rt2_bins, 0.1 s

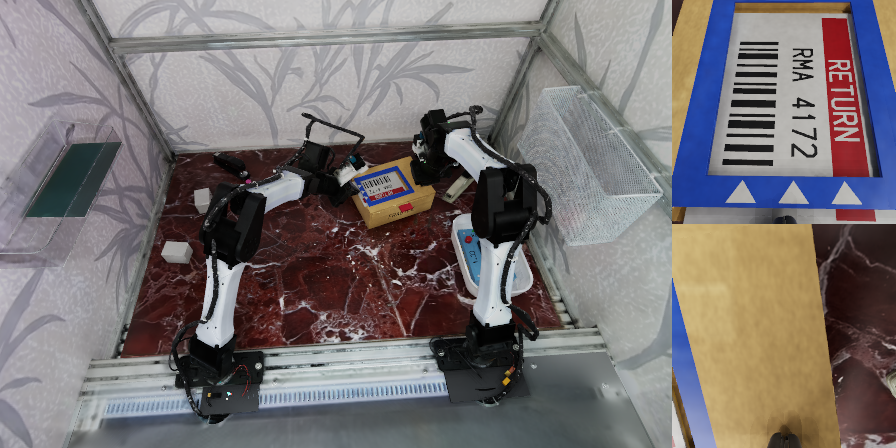R 465 -251 96, 26 4 -97, 14 -99 0, 0. L 452 -51 88, 25 -74 -62, -95 -31 -1, 0. Camera -199 32 872, 57 -2 -82, -6 -100 -2

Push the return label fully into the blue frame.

0 128 128 128 128 128 128 254 129 127 128 128 128 128 255
